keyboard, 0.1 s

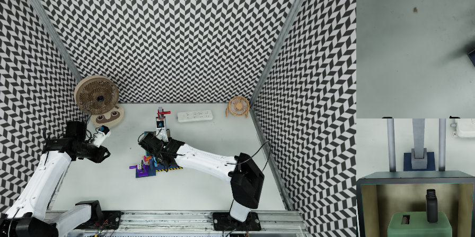R -79 674 413, -10 66 75, 99 1 13, 40. L -349 687 362, 18 90 39, 91 0 -42, 38. Camera 871, -1 77 64, 100 1 0

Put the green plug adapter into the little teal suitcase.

R> f2 w1 x12
